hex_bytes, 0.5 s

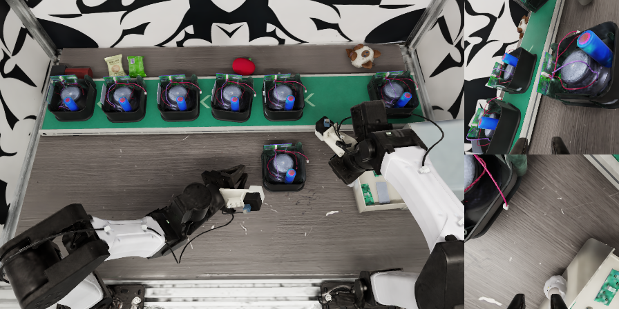R 244 778 317, -9 96 25, 78 -9 62, 16. L 4 770 295, 65 31 70, 25 78 -58, 16. Camera 881, -2 91 41, 100 2 0

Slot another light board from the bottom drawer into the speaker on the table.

6738B079490B77B3C5CBA83182981176BAD3B90CC2
